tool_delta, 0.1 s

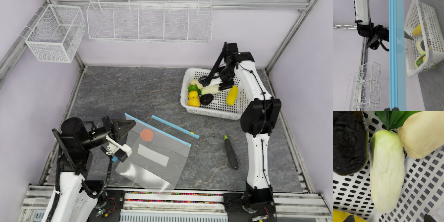R 265 734 622, -11 94 31, -31 -33 89, 64. L -124 579 308, 88 8 47, -4 99 -9, 3. Camera 845, 0 85 53, 100 0 0

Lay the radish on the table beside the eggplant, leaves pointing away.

R498500533503501499499 L500500500500500500497
